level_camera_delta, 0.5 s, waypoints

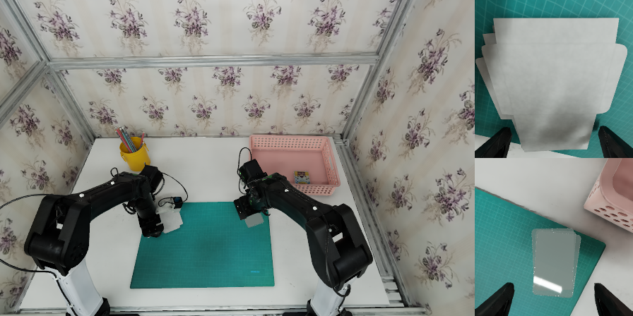R 48 808 458, -12 95 29, 92 0 39, 78. L -296 859 423, 0 100 -1, 40 -1 -91, 83. Camera 881, 0 76 64, 100 0 0

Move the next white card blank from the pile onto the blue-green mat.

R503513503500511500501 L500500500500500500495
